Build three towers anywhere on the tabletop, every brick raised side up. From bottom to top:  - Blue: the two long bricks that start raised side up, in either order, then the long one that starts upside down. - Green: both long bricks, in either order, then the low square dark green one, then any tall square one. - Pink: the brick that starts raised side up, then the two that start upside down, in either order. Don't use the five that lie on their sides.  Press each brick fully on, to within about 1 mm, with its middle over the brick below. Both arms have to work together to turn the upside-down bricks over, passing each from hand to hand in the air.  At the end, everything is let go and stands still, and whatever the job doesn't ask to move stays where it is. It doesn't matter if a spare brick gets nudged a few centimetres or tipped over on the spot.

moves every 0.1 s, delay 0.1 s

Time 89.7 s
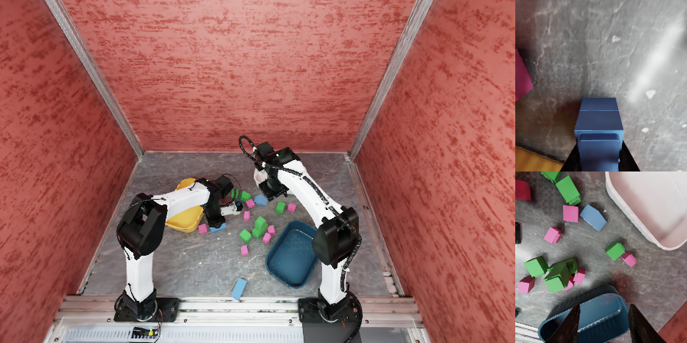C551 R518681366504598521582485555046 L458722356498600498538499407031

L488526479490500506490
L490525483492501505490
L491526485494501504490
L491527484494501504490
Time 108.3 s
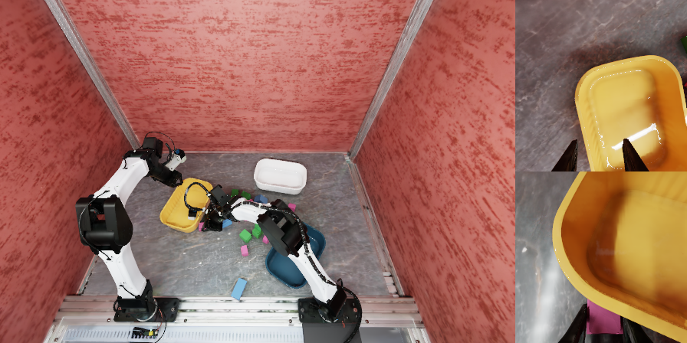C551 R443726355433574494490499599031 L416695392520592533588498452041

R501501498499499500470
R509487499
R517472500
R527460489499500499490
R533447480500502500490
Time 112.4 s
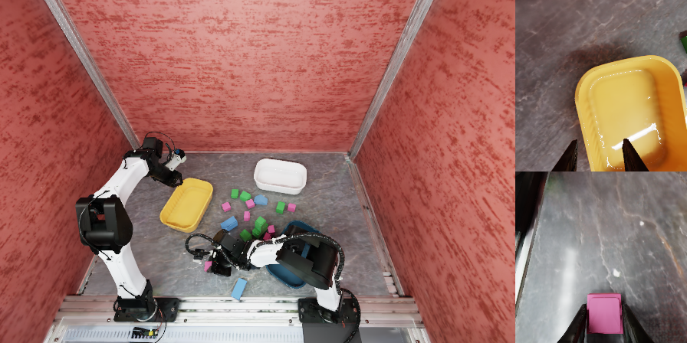C551 R456726315433574499498499600042 L416695392520592533588498452041

R497490501
R495488501501499503500
R494487501501499504500
R494487502501499504500
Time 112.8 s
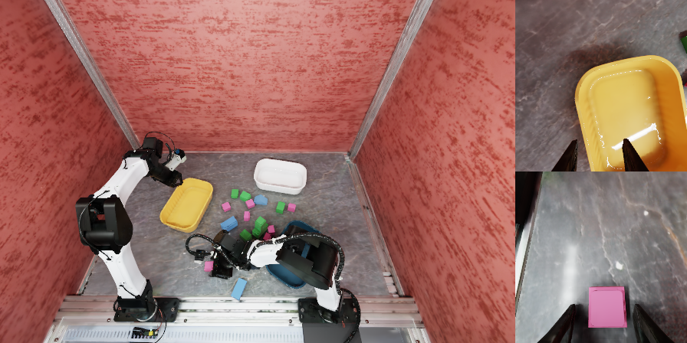C551 R457727314435576498498501600055 L416695392520592533588498452041

R494487502501499504500
R494472502501500504500 L511502497498503502509
R495457502501501504500 L522505494497507504509
R495456503501501505500 L522505494496507504505
R501452508501507506500 L531507493495510505500
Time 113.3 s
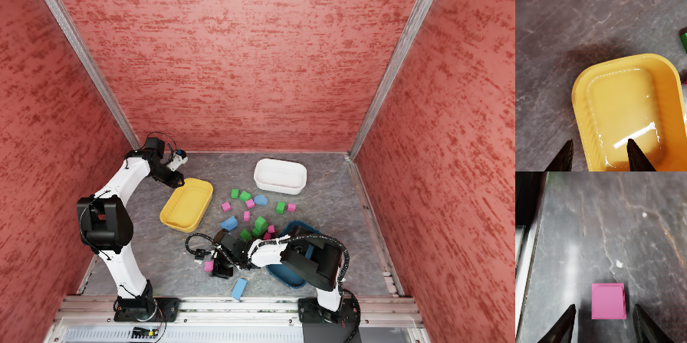C551 R458723314435576498498501600055 L419695391519593531587499450049

R512458510499513505500 L533509493494511506500
R517466510498514503500 L530510494495510506500
R525469513497517503507 L533513492494512507500
R531473516497520503507 L533513491493512508500
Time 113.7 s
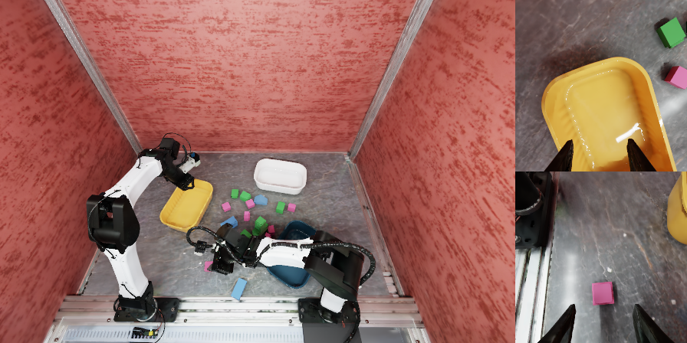C551 R460710315431572504507500600056 L429697389518595525581501441049

R530479515497518502500 L529511493494511507500
R531476517497519503500 L532512491493512507500
R531474518497520504500 L532513489492512508500
R529478516498518503500 L529512491493511508500
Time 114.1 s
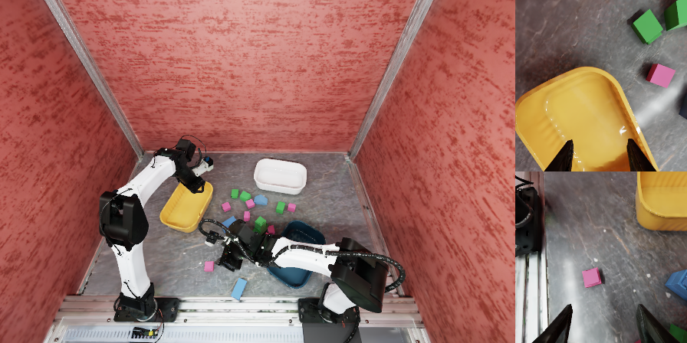C551 R469703319430570515524504597061 L440699386515597519573502432049

R531477516498519503500 L532514489492512508500
R532477516497519503500 L532514487492512508500
R531481515497518502500 L528513489493511508500
R532479515497519503500 L530515487492512508500
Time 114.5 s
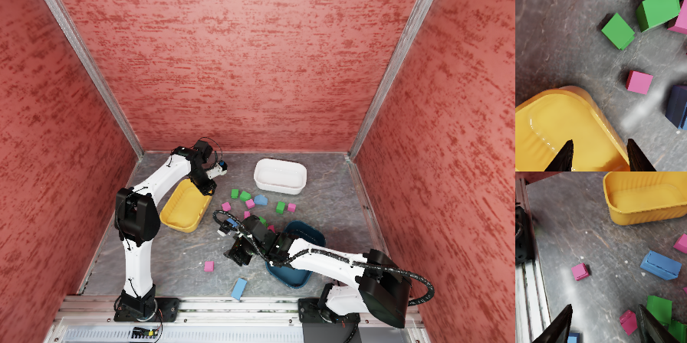C551 R478695323431568526541506591061 L451701384511599512564503423049

R534479516497519503500 L531516486491512509500
R531482514497518502500 L527516488492511508500
R530482514498517502500 L521520487492510508500
R526484511497515502500 L512521487492509507500
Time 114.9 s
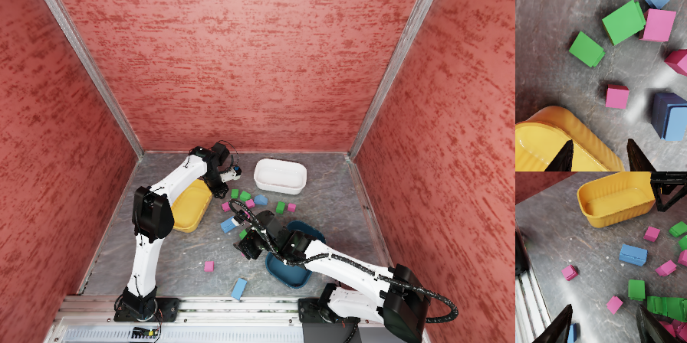C551 R488689327435567536555510583061 L462704382507600507554502416049

R524483512498514502500 L508520491493507507500
R520482511499512503500 L507519493494507506500
R513483510500510503500 L507516493495506505500
R510482510501508503500 L504515493496504504500
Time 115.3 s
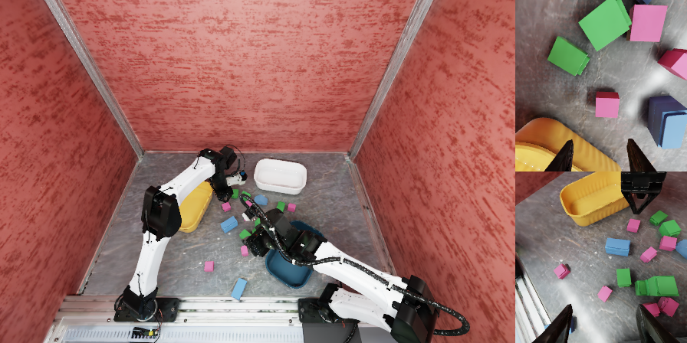C551 R495687329439568541565513575061 L465708381503600502549500413049

R508481509502507503500 L502514494497503503500
R507479510502507504500 L500514495497502503500
R506478509503506504500 L500516495497502503500
R506478510503506504500 L500517496497502503500
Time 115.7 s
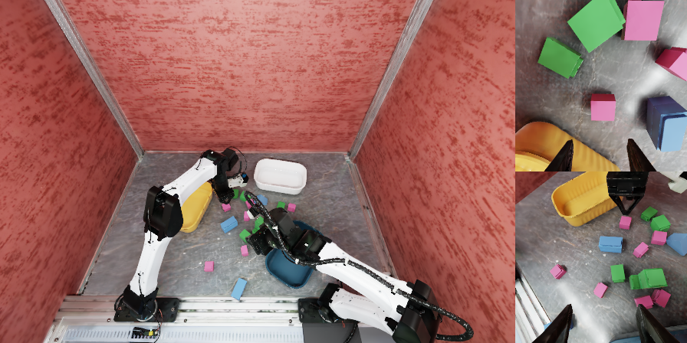C551 R498685330442569543570514570061 L466710380502600501548500412049

R506479510503506504500 L501518496498502503500
R505480509503505504500 L501517496498502502500
R502482508503504504500 L501515496498502502500
R500483507503503504500 L502511497498502502500
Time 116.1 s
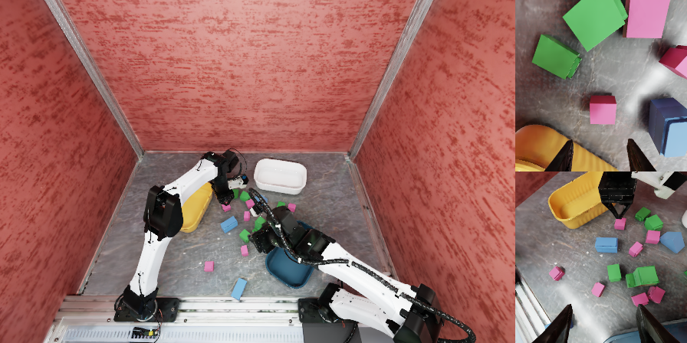C551 R500684331443569545572515568061 L465712380502600501548500412049

R499483507503503504500 L502508497498502502500
R499483507504502504500 L501508496498502502500
R498483507504502503500 L501508496498502502500
R498485506504502503500 L501508497498502502500
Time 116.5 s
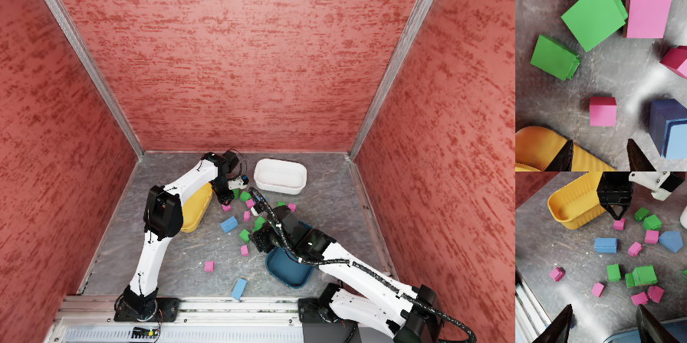C551 R500683331443568546572515567061 L465713380502600501548500412049

R498490504502501502500 L501508497
R499496502 L500505498
R499498501
L500498501
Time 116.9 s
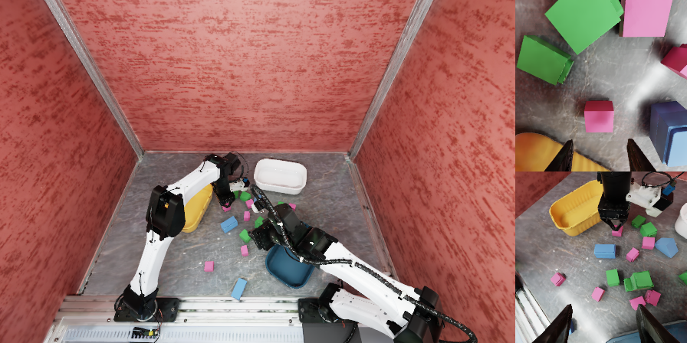C551 R500680333442566548573515567061 L466715379500600499546499411049

L500497501
L500497501
L500497501
L500497500
L500498500
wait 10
L499507500
L498514501
L497519501
L498520501
L500517503
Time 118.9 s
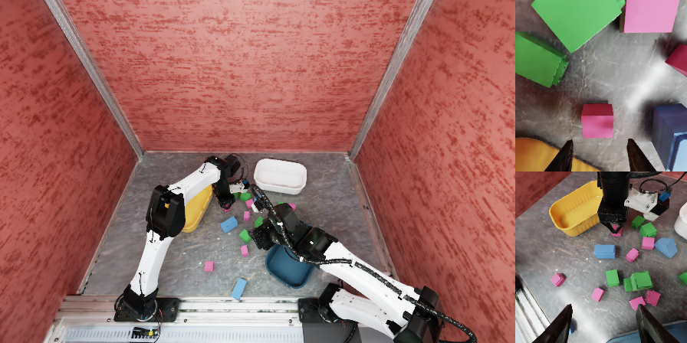C551 R500680333442566548573515567061 L465719378499600498546498411049

L501515503
L501513504
L500512502
L500512502
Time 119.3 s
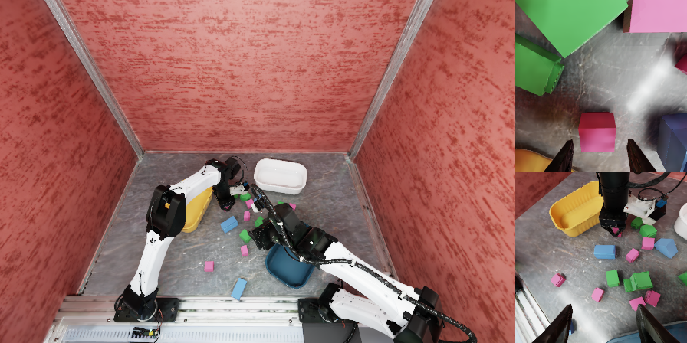C551 R500680333442566548573515567061 L466722378500600499546499411049

L499514501
L499514501
L499512500
L499510500
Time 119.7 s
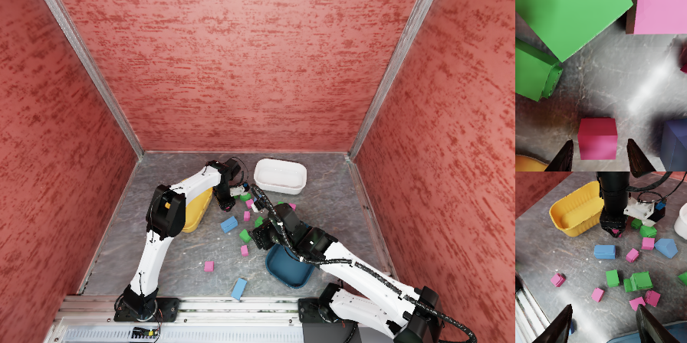C551 R500680333442566548573515567061 L466724378500600499546499411049

L499509500
L499509500
L499508500
L499507499
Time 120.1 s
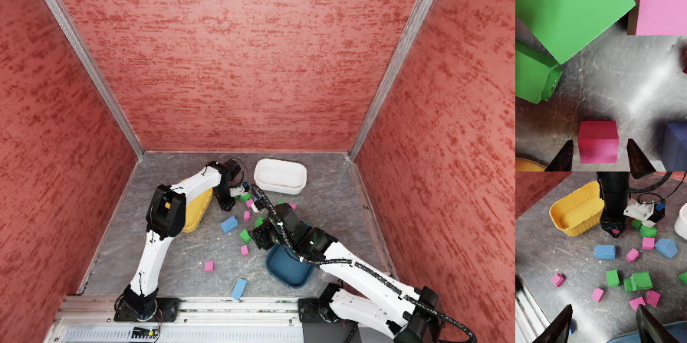C551 R500680333442566548573515567061 L466724379500600500546500411049

L499506500
L499506499
L499504500
L499504499
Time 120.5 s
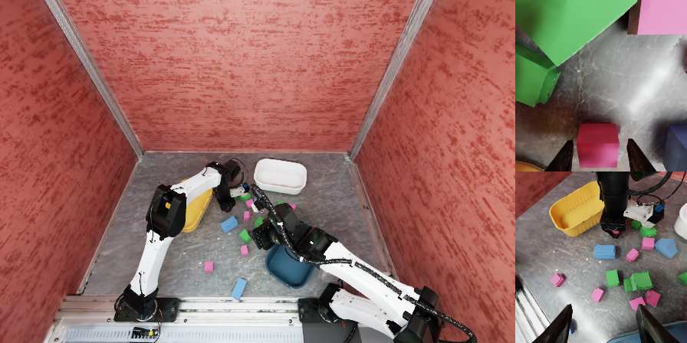C551 R500680333442566548573515567061 L466725379500600500546500411049

L499503499
L499502500
hold
hold
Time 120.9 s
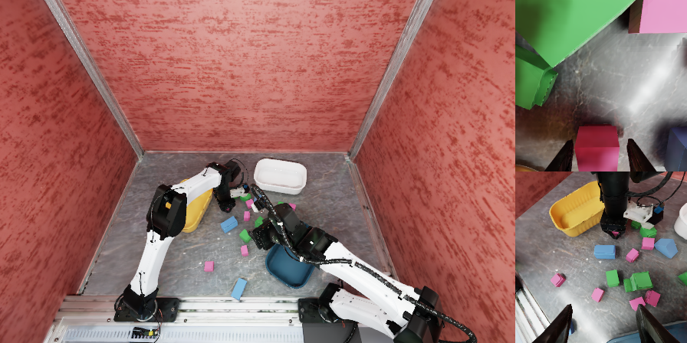C551 R500680333442566548573515567061 L466726378500600499546499411049

hold
L500498501
L500498501
L500498501
L500498501
hold
L501498501
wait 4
L501498501501500500460
L500498501501500500460
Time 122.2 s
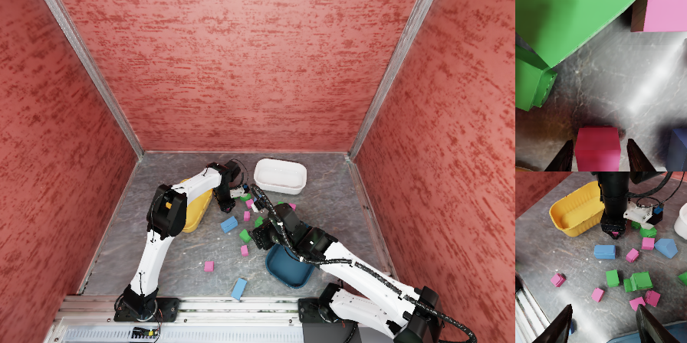C551 R500680333442566548573515567061 L465726379500600499546499411040

L501499501501500500470
L501499500501500500470
L500499500501500500470
R499500499496500504500 L500484499
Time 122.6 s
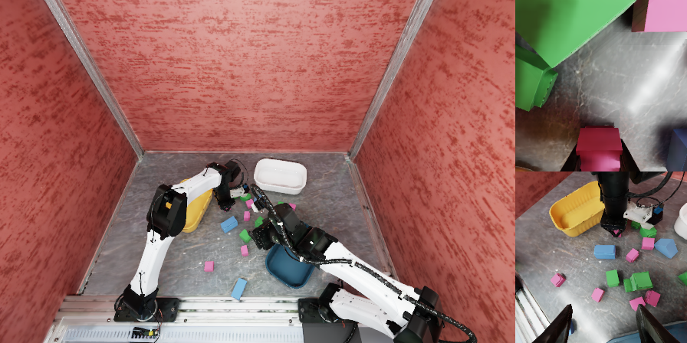C551 R500680333442566548573515567061 L465726379500600499546499411031

R498500499492499509500 L500469498501500498490
R498500498492499509500 L501466498
R495501495489497512500 L502461493503503490490
R493502492486496514500 L503459487504505484490
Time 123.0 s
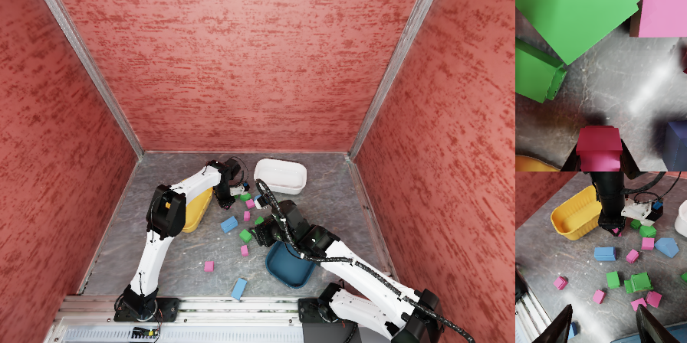C551 R501679334439564547573522564061 L466722379500600500546500411031

R494504492483495516500 L505459481505506477490
R493506490481495516500 L510461481507507473490
R492508487480494517500 L515467481508508471490
R491509486480493517500 L519470481509508470490
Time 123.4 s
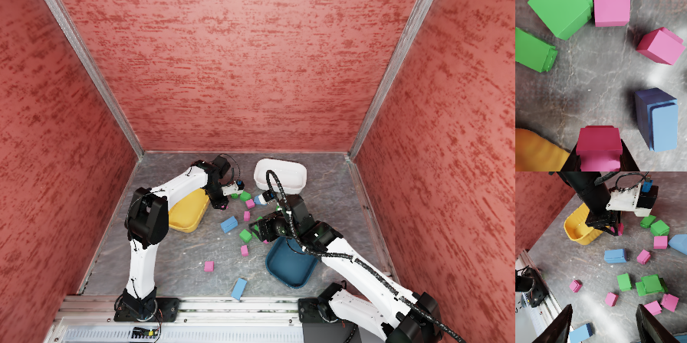C551 R500677335430560539568540561061 L464712372517599502542495409031

R492508486480493517500 L521471481509509469490
R491506486480493518500 L522470481510509468490
R492505486481493518500 L522468482510509468490
R492505486481493518500 L522467481511509468490
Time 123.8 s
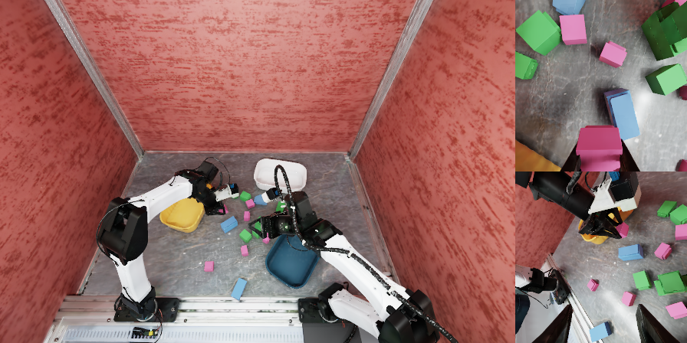C551 R499678335419552527558562553061 L466706362544590506534489407031

R492504486481493518500 L522466481511509467490
R492503487480493518500 L521465479511510467490
R493502487480493519500 L521464480511510467490
R494502487481493519500 L521463479511510467490
